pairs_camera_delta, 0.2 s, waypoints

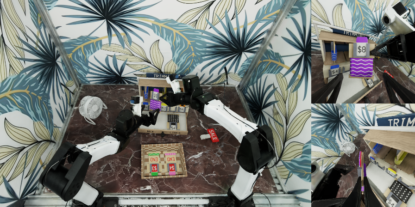R 33 -25 845, -76 -2 65, 64 -13 76, 4. L -26 26 843, 60 -52 61, 78 19 -60, 87. Camera 879, 2 -62 -78

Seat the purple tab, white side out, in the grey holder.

R: position x=+1 y=+0 z=+12 rotation rx=+11.7 ry=+6.8 rz=-3.8 grip=-4 | L: position x=-10 y=-10 z=-1 rotation rx=-4.0 ry=+2.2 rz=+10.4 grip=+1
